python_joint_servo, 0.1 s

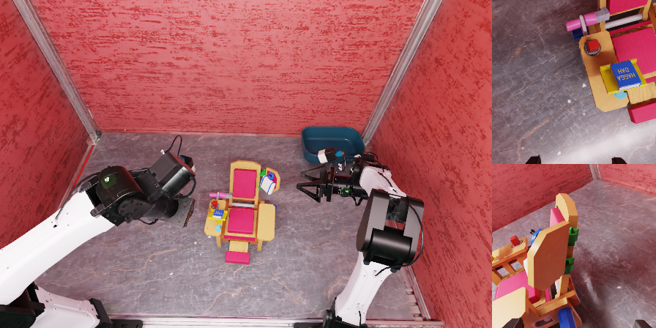R joints -16 112 80 -55 -79 -67, 393 -242 172, 28 94 -20, 88 -33 -34, 65. L joints -49 82 93 -75 -13 -26, 232 91 266, 45 -17 -88, -34 -94 1, 42. Camera -117 -55 872, 63 -1 -78, 1 -100 2
right.servo_j([-0.275, 1.958, 1.395, -0.959, -1.384, -1.163])
right.gripper.move(0.065)
left.servo_j([-0.855, 1.432, 1.626, -1.317, -0.222, -0.462])
left.gripper.move(0.042)

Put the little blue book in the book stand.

finish()
